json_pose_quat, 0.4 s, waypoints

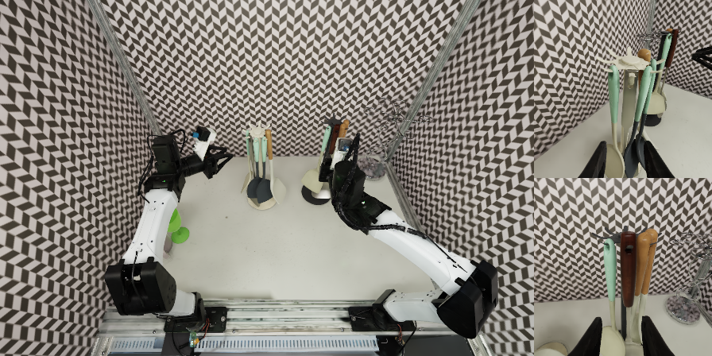R 400 -151 360, 99 -9 -12, -9 -100 1, 32. L 409 195 369, 59 -79 -18, -80 -60 1, 33. Camera -111 57 883, 63 1 -78, 0 -100 -2
{"right": {"position": [0.400, -0.151, 0.360], "rotation": [0.032, 0.749, -0.033, 0.661], "gripper": 0.032}, "left": {"position": [0.409, 0.195, 0.369], "rotation": [0.289, 0.689, -0.342, 0.570], "gripper": 0.033}}

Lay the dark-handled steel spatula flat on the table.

{"right": {"position": [0.456, -0.165, 0.332], "rotation": [0.027, 0.750, -0.023, 0.660]}, "left": {"position": [0.441, 0.141, 0.331], "rotation": [0.288, 0.689, -0.341, 0.570], "gripper": 0.032}}
